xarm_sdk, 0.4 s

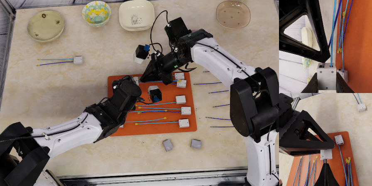R 358 27 97, -24 77 -59, 96 9 -26, 1. L 349 76 89, 82 -15 -56, -57 -6 -82, 24. Camera 6 12 853, 37 4 -93, 1 -100 -4
right.set_servo_cartesian([358.4, 27.4, 97.1, -155.9, -49.8, 76.7])
right.set_gripper_position(7)
left.set_servo_cartesian([348.7, 75.6, 88.7, -124.1, -7.6, -95.3])
left.set_gripper_position(218)

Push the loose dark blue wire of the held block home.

right.set_servo_cartesian([359.4, 29.0, 100.2, -159.4, -43.5, 80.6])
right.set_gripper_position(0)
left.set_servo_cartesian([348.6, 75.6, 87.9, -124.2, -7.5, -95.5])
left.set_gripper_position(0)
